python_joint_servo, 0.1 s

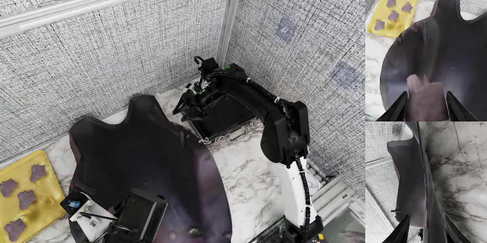R joints -3 135 121 -64 -55 31, 504 -196 154, 17 80 -57, -39 -47 -79, 47. L joints -51 90 94 -78 -35 -67, 274 115 268, 58 19 -79, 34 -94 2, 52. Camera 152 -2 752, 46 -27 -85, -51 -86 -1
right.servo_j([-0.053, 2.356, 2.113, -1.122, -0.960, 0.543])
right.gripper.move(0.047)
left.servo_j([-0.892, 1.572, 1.642, -1.356, -0.603, -1.164])
left.gripper.move(0.052)

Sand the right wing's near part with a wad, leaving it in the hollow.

left.servo_j([-0.928, 1.577, 1.659, -1.418, -0.658, -1.228])
left.gripper.move(0.011)
